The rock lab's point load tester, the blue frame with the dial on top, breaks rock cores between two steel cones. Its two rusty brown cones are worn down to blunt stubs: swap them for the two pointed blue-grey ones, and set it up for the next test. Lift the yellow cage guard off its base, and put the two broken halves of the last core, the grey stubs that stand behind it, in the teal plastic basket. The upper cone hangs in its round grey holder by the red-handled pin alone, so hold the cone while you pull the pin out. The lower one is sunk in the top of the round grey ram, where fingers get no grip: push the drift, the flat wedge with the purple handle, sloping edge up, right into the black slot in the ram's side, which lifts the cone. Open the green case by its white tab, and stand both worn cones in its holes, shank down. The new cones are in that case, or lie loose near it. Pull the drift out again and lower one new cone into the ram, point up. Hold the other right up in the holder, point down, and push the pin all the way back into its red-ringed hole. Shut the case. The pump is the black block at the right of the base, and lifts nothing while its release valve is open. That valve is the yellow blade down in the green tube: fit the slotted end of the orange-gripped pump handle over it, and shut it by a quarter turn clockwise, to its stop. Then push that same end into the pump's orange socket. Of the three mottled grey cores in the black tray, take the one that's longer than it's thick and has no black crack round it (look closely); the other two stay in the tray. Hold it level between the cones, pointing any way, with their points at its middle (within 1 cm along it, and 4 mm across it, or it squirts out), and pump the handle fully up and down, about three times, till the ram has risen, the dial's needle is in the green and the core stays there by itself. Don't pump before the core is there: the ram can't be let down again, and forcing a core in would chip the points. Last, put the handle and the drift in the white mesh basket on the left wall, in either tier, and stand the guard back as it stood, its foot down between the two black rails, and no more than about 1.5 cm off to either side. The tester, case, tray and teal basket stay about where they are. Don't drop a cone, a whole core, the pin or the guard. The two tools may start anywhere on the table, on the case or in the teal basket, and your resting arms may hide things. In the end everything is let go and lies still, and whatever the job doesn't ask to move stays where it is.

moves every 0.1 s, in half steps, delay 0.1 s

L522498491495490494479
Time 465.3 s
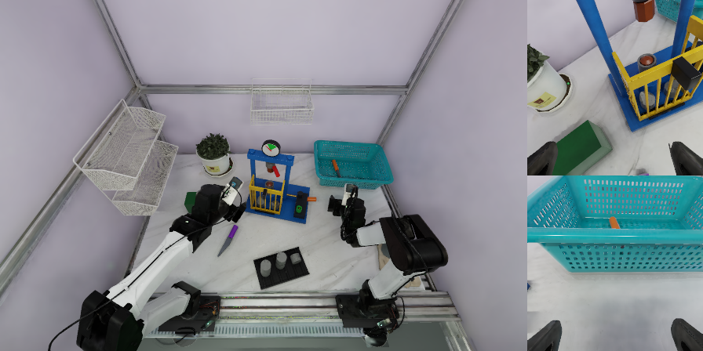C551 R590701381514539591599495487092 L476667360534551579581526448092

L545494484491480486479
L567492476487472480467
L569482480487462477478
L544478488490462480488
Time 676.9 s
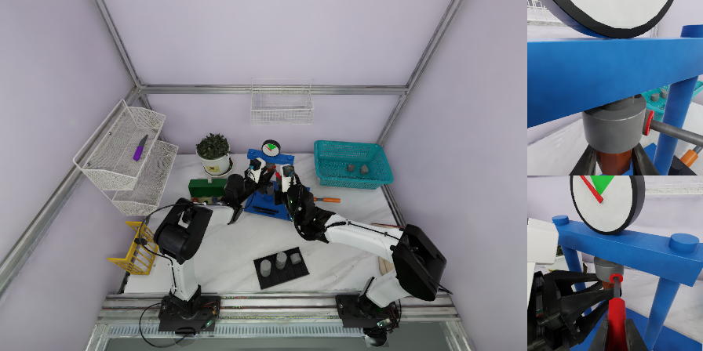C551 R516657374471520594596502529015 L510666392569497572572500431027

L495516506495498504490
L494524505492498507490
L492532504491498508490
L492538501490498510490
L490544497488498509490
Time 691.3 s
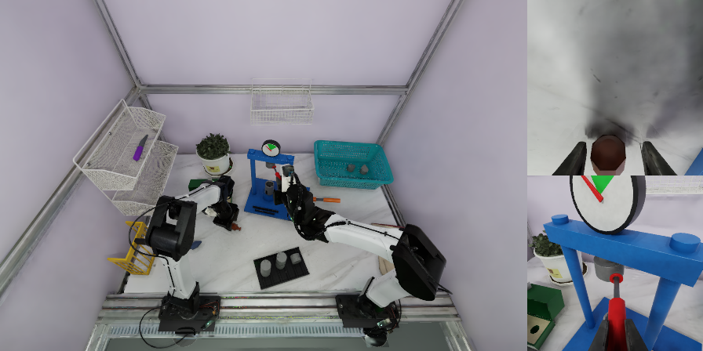C551 R516657374471520594596501529014 L468716354519598494536499593045

L499506492
L498502496
L501502498
hold
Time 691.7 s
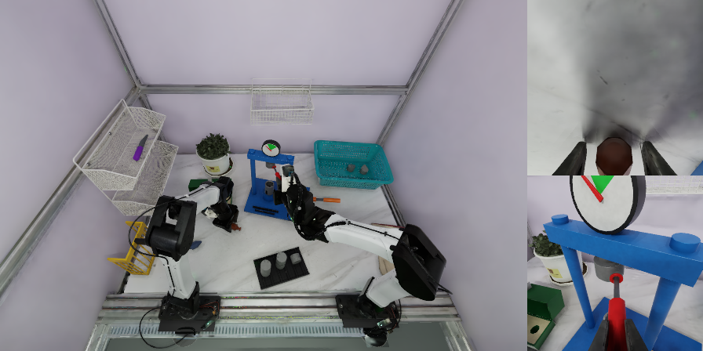C551 R516657374471520594596501529014 L468717353520598492536500593045

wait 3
L500500500500500500492
L500500500500500500492
L500500500500500500484
L500500500500500500484
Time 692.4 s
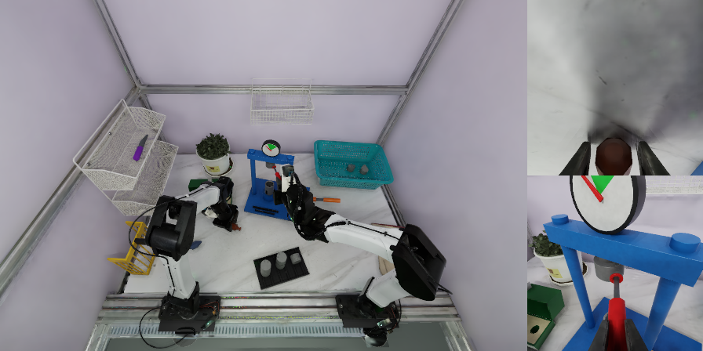C551 R516657374471520594596501529014 L468717353520598492537500593035

L500500500500500500484
L500500500500500500484
L500500500500500500492
L500500500500500500492
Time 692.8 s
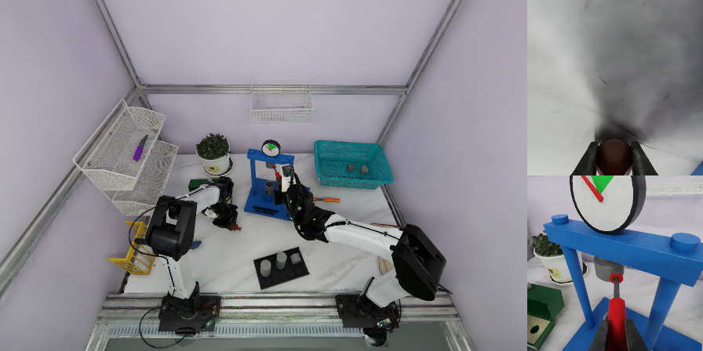C551 R516657374471520594596501529014 L468717353520598492537500593026

L500500500500500500492
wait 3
L500468503507500498490
L501438508512500497490
L502412507514502498490
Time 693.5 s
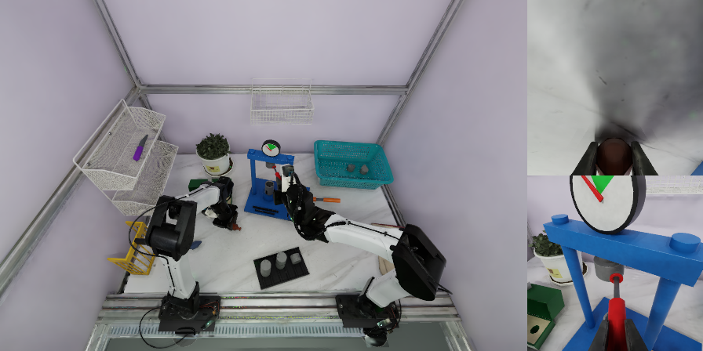C551 R516657374471520594596501529014 L468716353520598492537500593026

L504392505513502500490
L500400513523508510490
L496418515530512520490
L493438512535518530490
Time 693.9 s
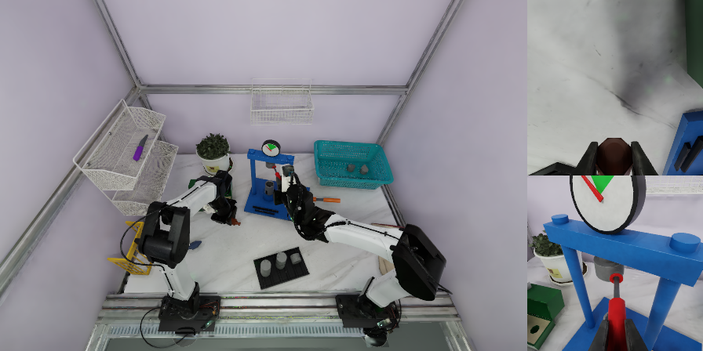C551 R516657374471520594596501529014 L468706354520598498537494593026

L491446518540520533490
L485450526543518536490
L480452533546518535490
L480450540548518537490
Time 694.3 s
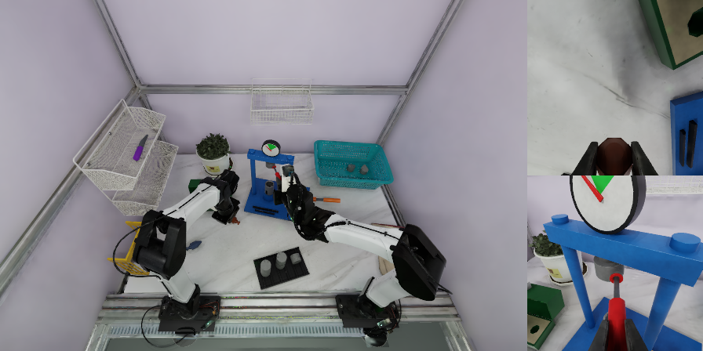C551 R516657374471520594596501529014 L468701354506599511548488587026

L480450545550518536490
L482448549553518536490
L483448552553518536490
L482444557556518535490
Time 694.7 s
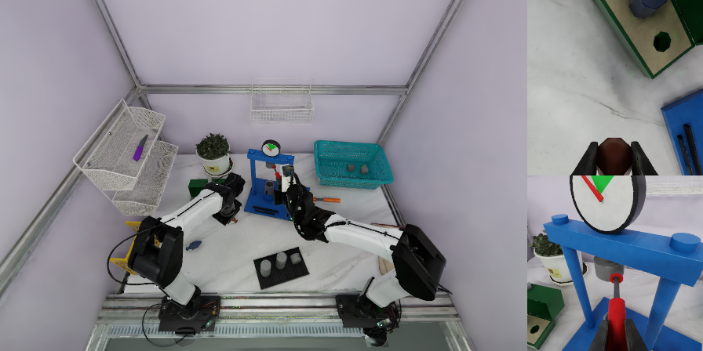C551 R516657374471520594596501529014 L466699356491596526559484579026

L484442561556518535490
L483442562558518537490
L486438565560518536490
L486438567562518535490
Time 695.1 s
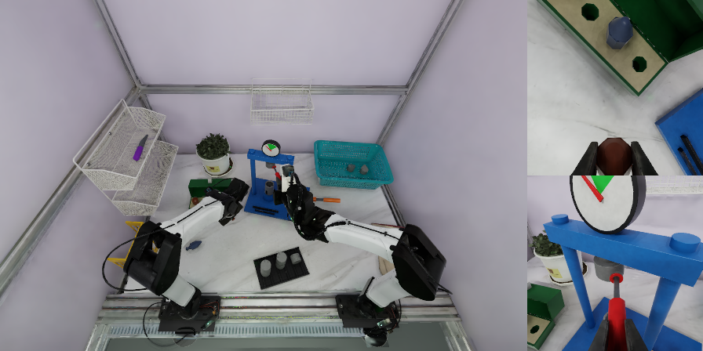C551 R516657374471520594596501529014 L464698360480588544570482569026

L488434569562518535490
L489430570564518534490
L492428572566518533490
L492444570562518535490
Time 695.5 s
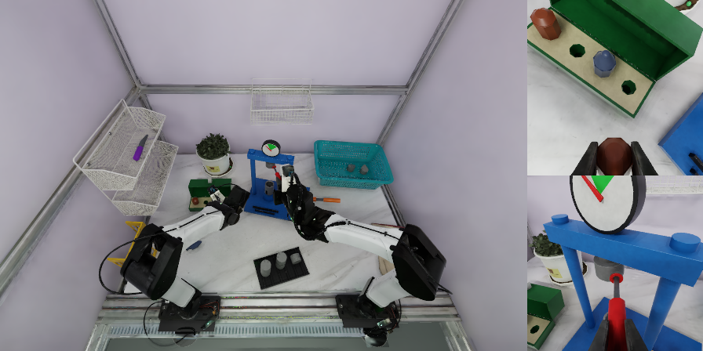C551 R516657374471520594596501529014 L461699365472575561581485556026

L492460572558518537490
L495456572558518537490
L498452572562518535490
L498438572564518531490
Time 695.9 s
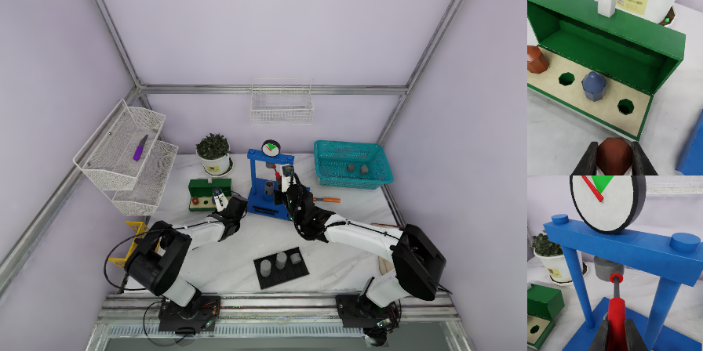C551 R516657374471520594596501529014 L459703370469559575590494542026

L500426573569518528490
L496424570567514521490
L497422563562510515490
L500422553555506507490
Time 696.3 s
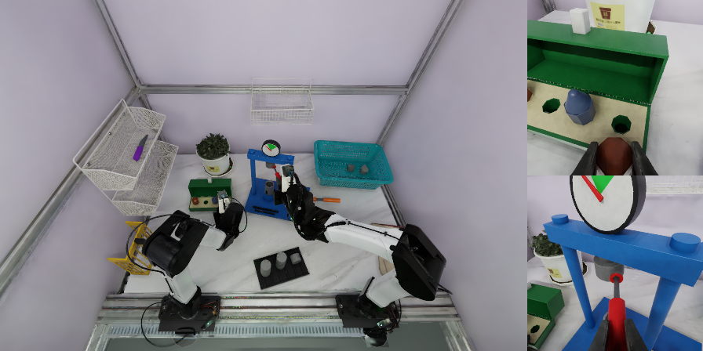C551 R516657374471520594596501529014 L458706375472541587596503529026

L499426547546500500490
L498432542539498495490
L498438536534496491490
L498444536530496490490
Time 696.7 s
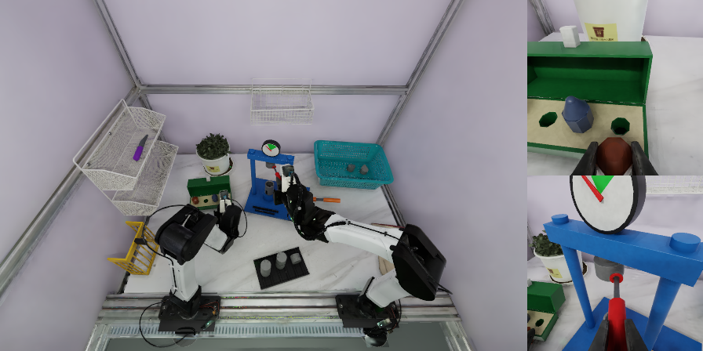C551 R516657374471520594596501529014 L458706378473532591596507526026

L498450536529496489490
L497448533526496489490
L498446532526496489490
L500448530523496490490
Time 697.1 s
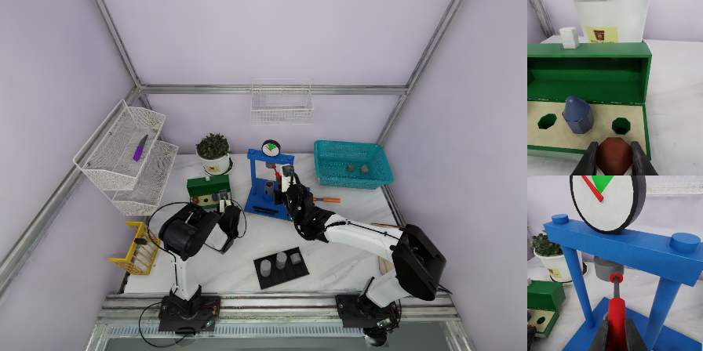C551 R516657374471520594596501529014 L458706380473530592596506526026

L501448528524496491490
L501446528524496491490
L499448527523496490490
L501448526522496491490
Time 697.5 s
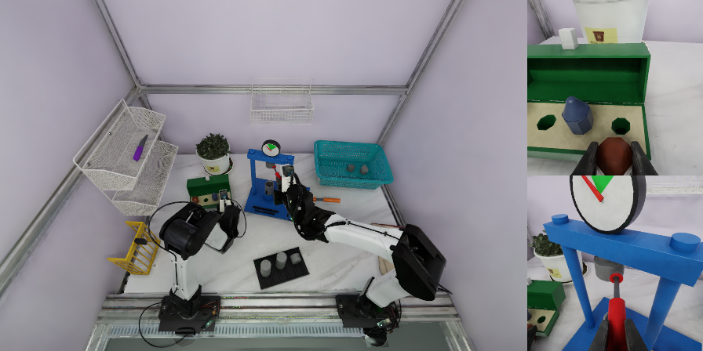C551 R516657374471520594596501529014 L458706380473529592596505527026

L501452521522496491490
L503458515519498492490
L502468507515498494490
L500478503508498496490
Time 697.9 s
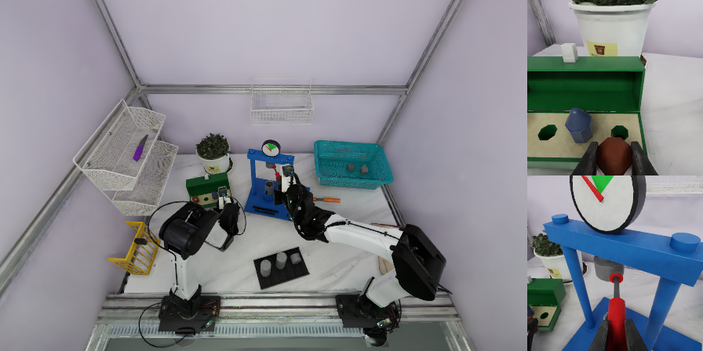C551 R516657374471520594596501529014 L458702383473524593596501528026

L500488500
L499502494
L500506493
L500508493
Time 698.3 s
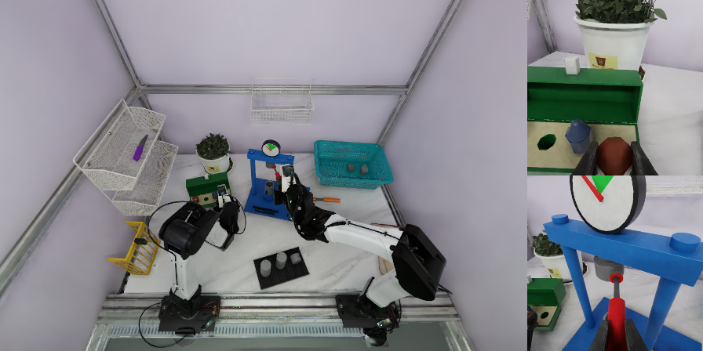C551 R516657374471520594596501529014 L458699384472520594596498529026

L500508493
L500512493
L500514493
L502512494
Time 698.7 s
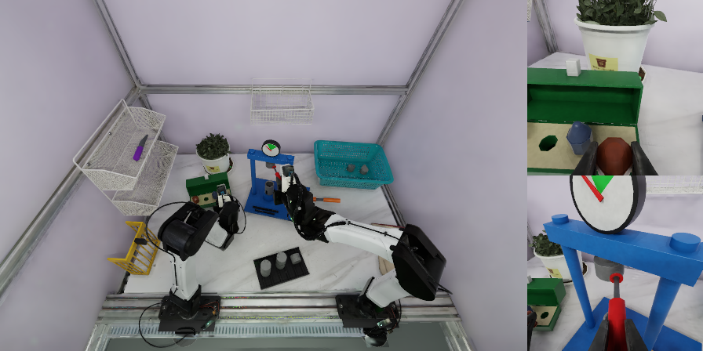C551 R516657374471520594596501529014 L457698384472520594596498529026

L501510496
L500506497
hold
hold
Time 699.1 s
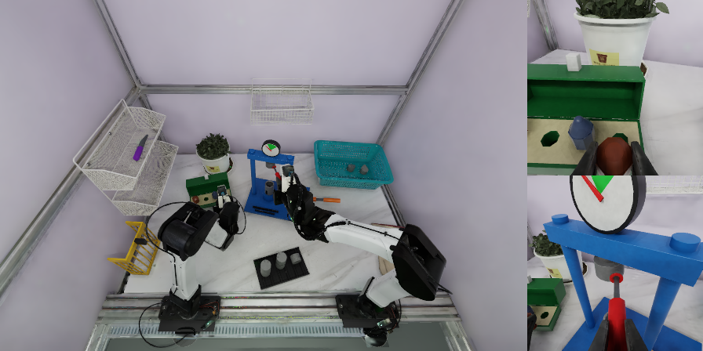C551 R516657374471520594596501529014 L457700383472522593596500529026

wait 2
L500494510
L499488517501498498490
L501486526
L500482536503496500490
L497482540503494500490
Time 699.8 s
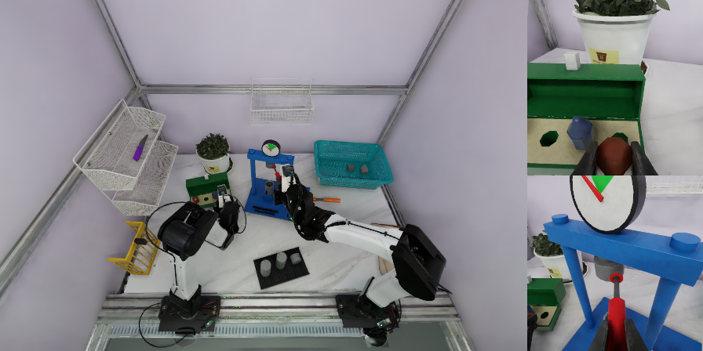C551 R516657374471520594596501529014 L457700384471522593596500529026

L495490539
L494500528
L492510524
L495518524496496502490
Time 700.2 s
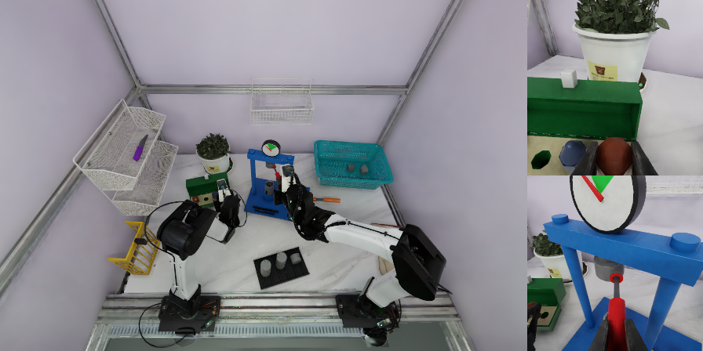C551 R516657374471520594596501529014 L457696389470520593595498531026

L498520526
L497524523
L495526519
L495524516
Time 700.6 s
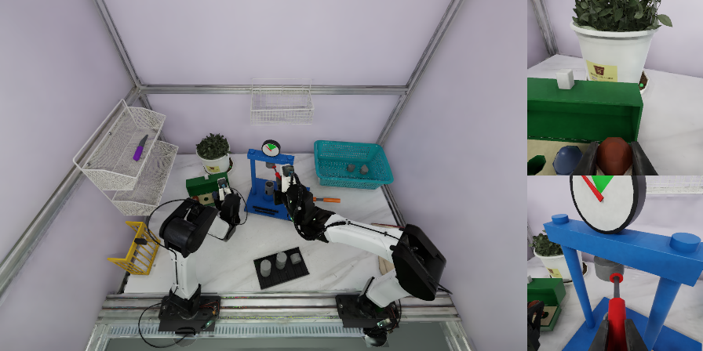C551 R516657374471520594596501529014 L457698391469521593595499532026

L497516513
L500506513
L502502514
L502502514
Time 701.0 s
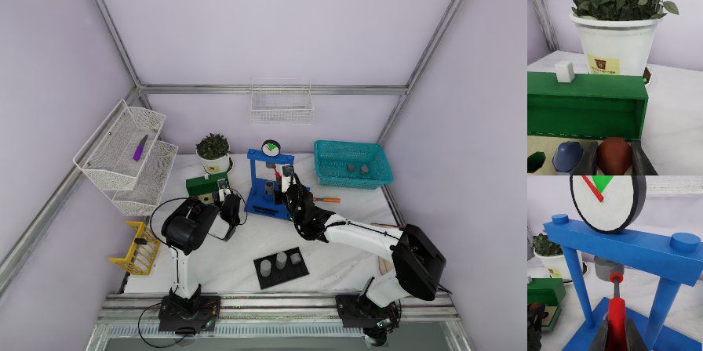C551 R516657374471520594596501529014 L456700391468522592595500533026

L500502513
L500502510
L498502506
L499500504
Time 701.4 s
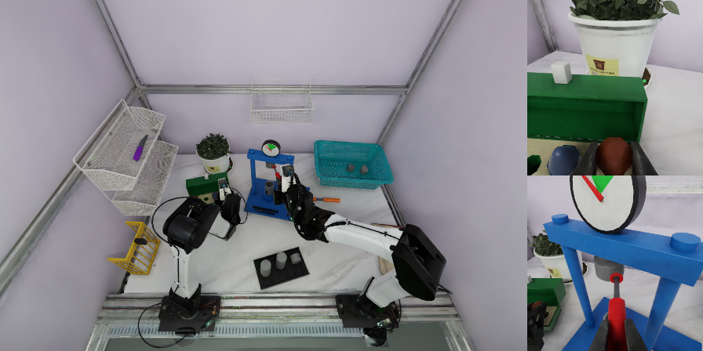C551 R516657374471520594596501529014 L456701392468522592594500533026

L500498503
hold
hold
hold
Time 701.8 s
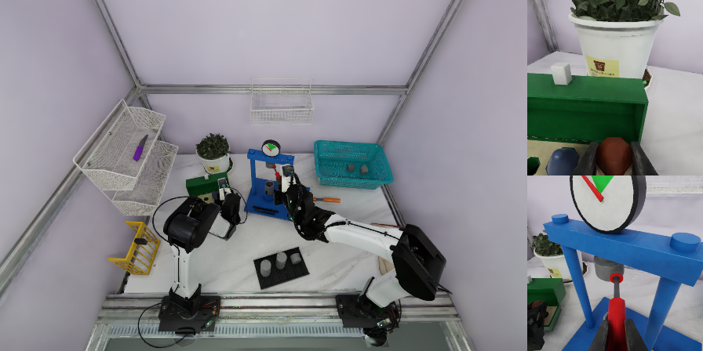C551 R516657374471520594596501529014 L456700393468521592594499533026

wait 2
L497500500
L497504500
L498510499497498500490
L500514497496500502490
L501516498
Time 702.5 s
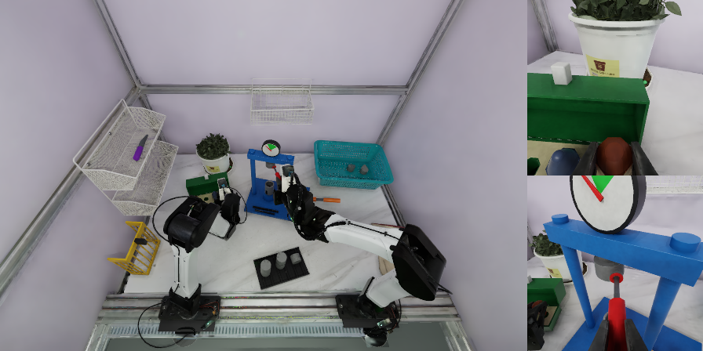C551 R516657374471520594596501529014 L456701393468522592594499533026

L500518497495500504490
L500518497495500504490
L500516497
L500518497493500502490
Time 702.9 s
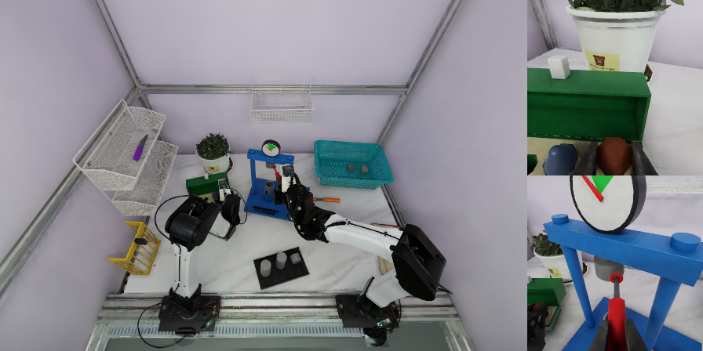C551 R516657374471520594596501529014 L456703393468523592594500533026

L500518497495498504490
L500516497495498504490
L500516497495498504490
L499510494
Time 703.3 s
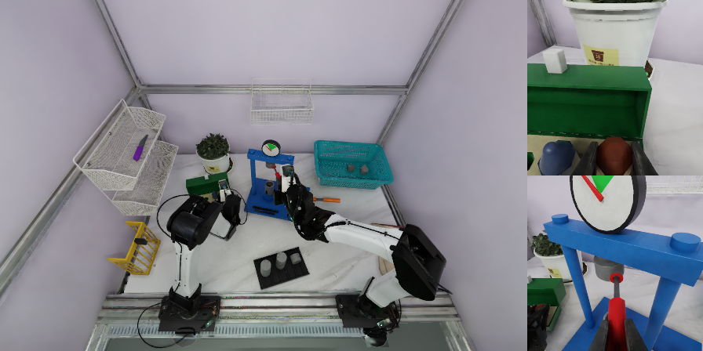C551 R516657374471520594596501529014 L456705393468524592595501533026

L499506494
L498506496
L498506496
L499506494
L498506496
L498506496
L495506496
L495506496
L495506496
L497504498
L495504496
L495504496
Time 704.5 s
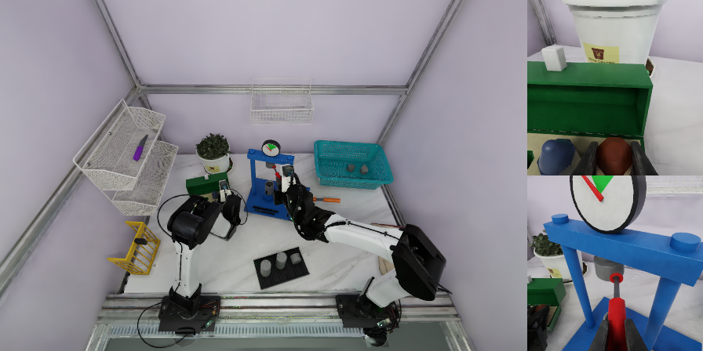C551 R516657374471520594596501529014 L456705393468524591594502533026

L497504498
L498504496
L499490494501502498490
L499478492504504498490
L500478487504506498490
L502480481504510498490
L504480478504512498490
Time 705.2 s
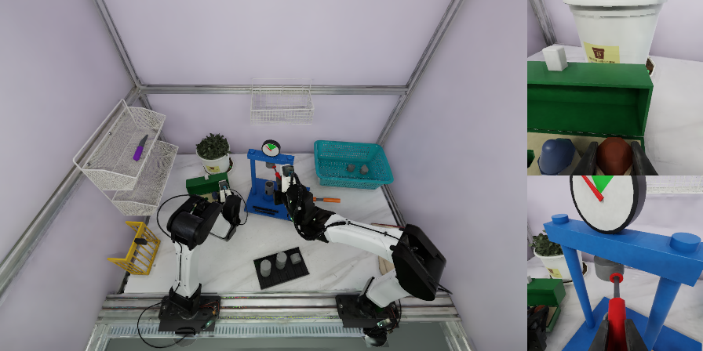C551 R516657374471520594596501529014 L456705392468525591595502532026

L507480478506514499490
L509480479506516499490
L509480479506516499490
L509478482507518498490
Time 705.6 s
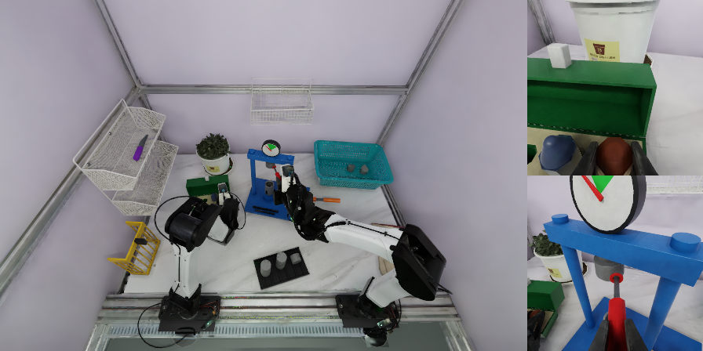C551 R516657374471520594596501529014 L456705389471525592596502530026

L509478482507518498490
L511476483507518498490
L511476483507518498490
L512476484508518496490
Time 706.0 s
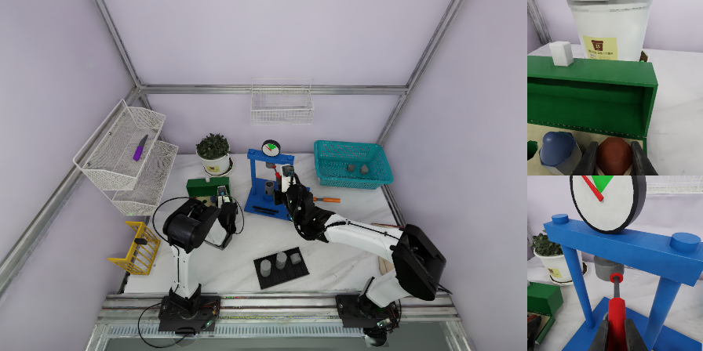C551 R516657374471520594596501529014 L456706385475525594597504525026

L512476484508518496490
L513482490506516495490
L512488494504514495490
L512492497502512497490
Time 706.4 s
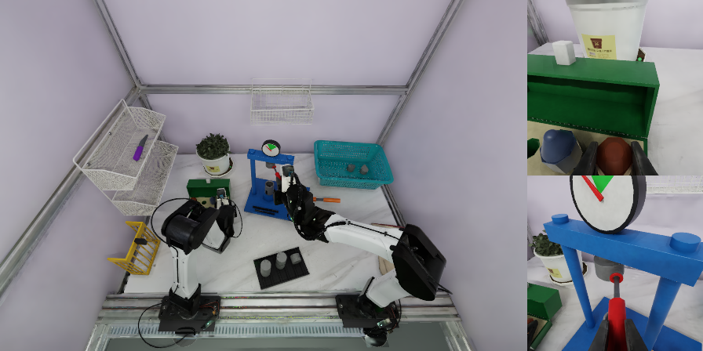C551 R516657374471520594596501529014 L456706383478525594598504522026

L512498497501512498490
L512498497501512498490
L512498497501512496490
L511498496501512496490
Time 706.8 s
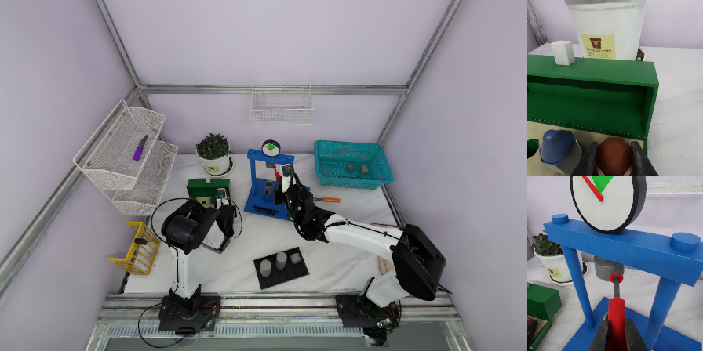C551 R516657374471520594596501529014 L456706383478525594598504521026

L511498496501512496490
L511498496501512496490
L511498496501510496490
L511496499502510497490
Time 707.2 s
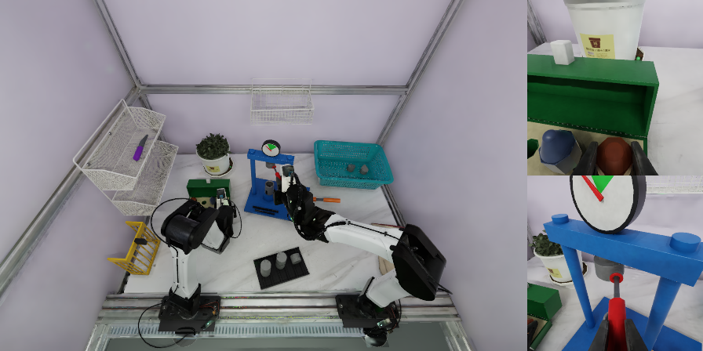C551 R516658374471520594596501529014 L456706383480526595598504520026

L511496499501508498490
L510496500
L507496500
L506496502
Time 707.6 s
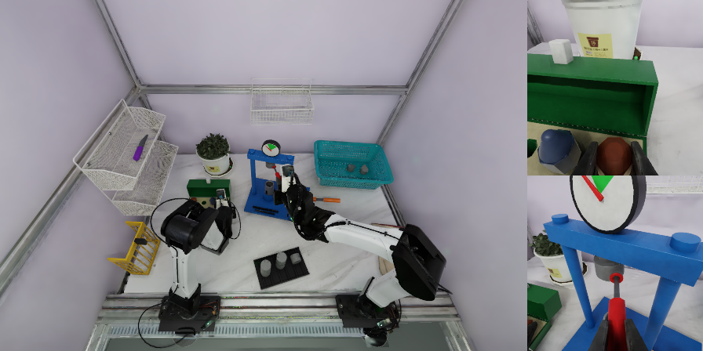C551 R516658374471520594596501529015 L456706382482525595598503518026

L506496502
L506496502
L504496501
L503496502
L503496502
L502496501
L502496501
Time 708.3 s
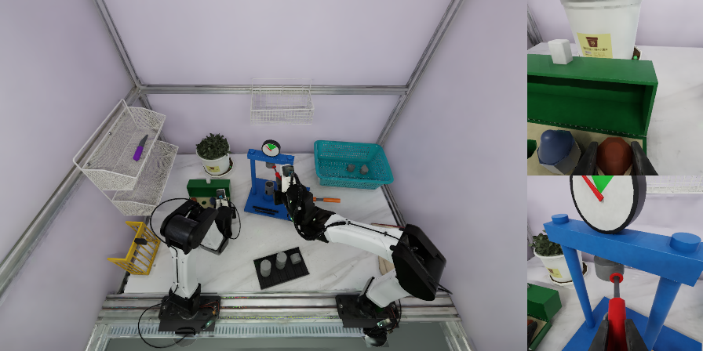C551 R516658374471520594596501529015 L456706382482526595598503518026

L502496501
L502496501
L502496501
L502496501
L502496501
L502496501501500498514
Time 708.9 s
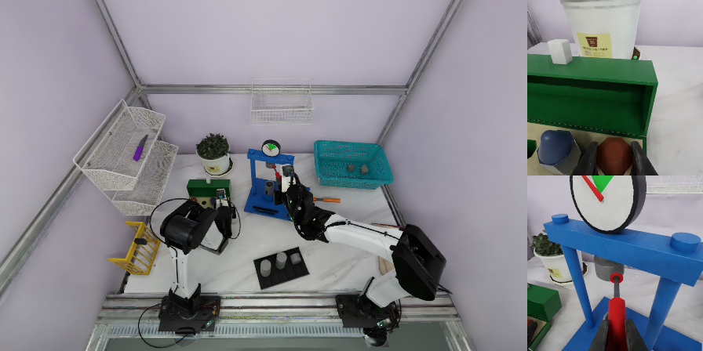C551 R516658374471520594596501529015 L456706382482526595598504517026

L502496501501500498510
L502498501501500498507
L497504500
L496506499
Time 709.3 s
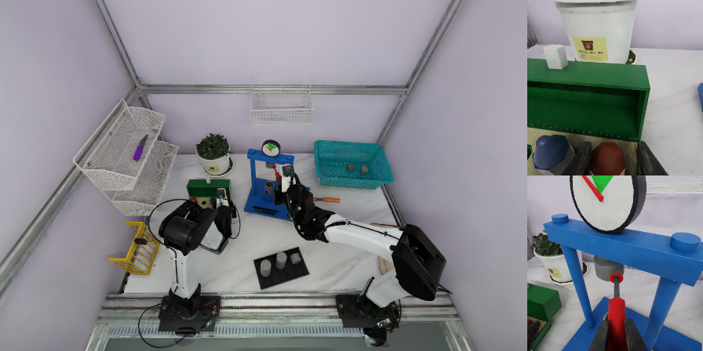C551 R516658374471520594596501529015 L457705383485525596599502515036

L496506499
L499478492506496499500
L505452484511498496500
L507448475511498496500
L503456470508498496500
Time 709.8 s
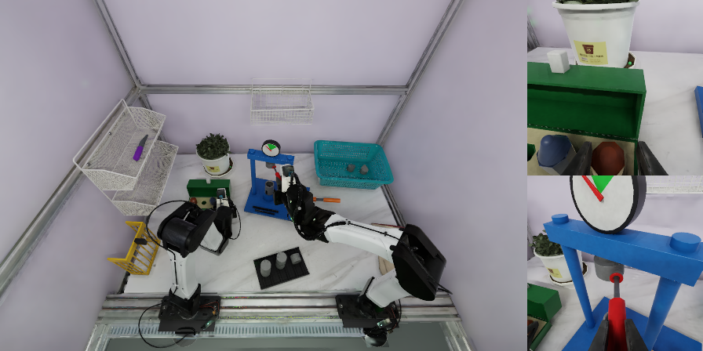C551 R516658374471520594596501529015 L458702381485522596599501515036

L498478463
L494492455494496501500
L489496461495510504500
L482498471498526503500
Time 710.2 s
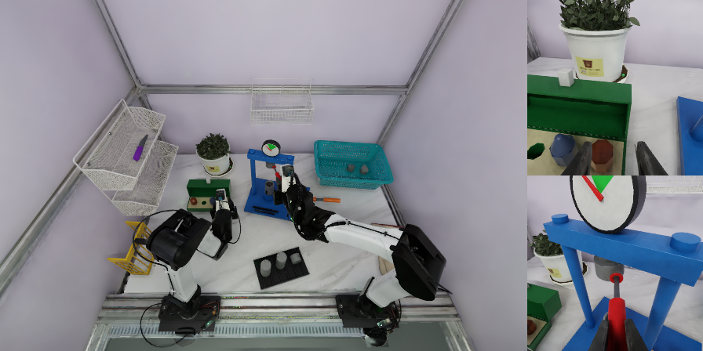C551 R516658374471520594596501529015 L460695377487519597599498513036

L474506475498540506500
L471502475502550507500
L469508474501558506500
L474518475499562504500
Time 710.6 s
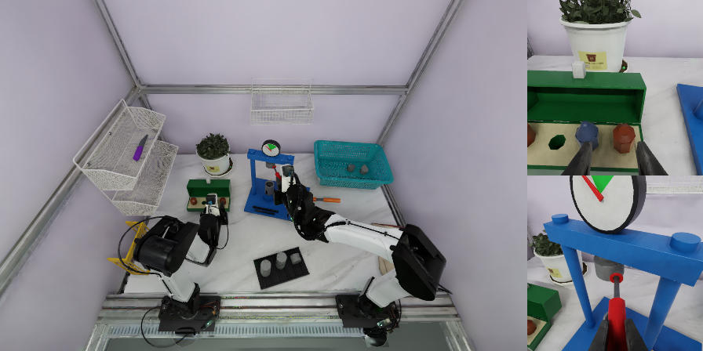C551 R516658374471520594596501529015 L452697372500521598600499500036

L487520477499554504500
L496518482500554503500
L497518485500552503500
L486514489503546502500
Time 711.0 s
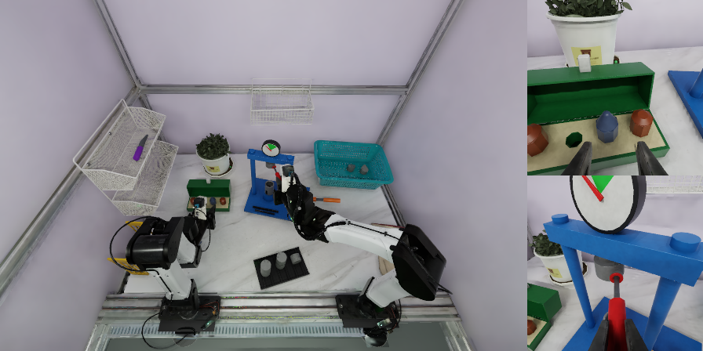C551 R516658374471520594596501529015 L445699369519522596598499480036

L488508496504542501500
L505502496504534501500
L512504501504528501500
L514514505502522501500
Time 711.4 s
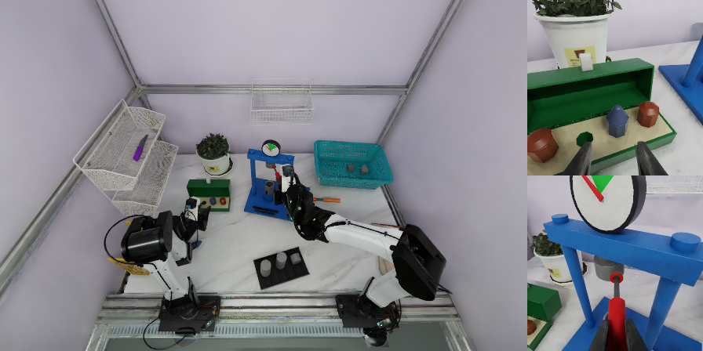C551 R516658374471520594596501529015 L441700369533520592594500466036

L504520511499518502500
L499516514500514500500
L496512515502514501500
L496518512499512502500
